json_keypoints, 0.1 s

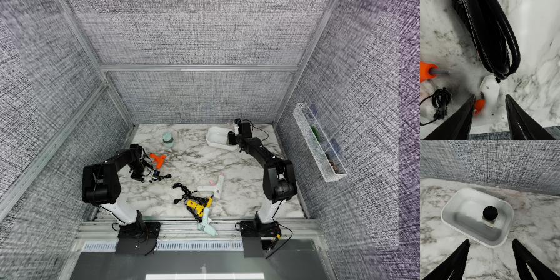R 488 -215 162, 74 14 -66, 17 -98 -1, 67. L 281 346 27, -3 0 -100, -98 20 3, 51. Camera -125 -48 887, 63 -1 -78, -1 -100 0
{"right": {"points": [399.2, -231.7, 240.4, 480.7, -172.7, 161.9, 495.8, -258.1, 161.3]}, "left": {"points": [284.1, 347.0, 147.3, 245.7, 353.6, 28.3, 315.6, 339.4, 26.3]}}

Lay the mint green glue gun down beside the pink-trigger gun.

{"right": {"points": [399.2, -231.7, 240.4, 480.7, -172.6, 161.9, 495.9, -258.2, 161.3]}, "left": {"points": [271.0, 334.5, 216.4, 234.2, 339.2, 96.8, 305.1, 328.7, 96.0]}}
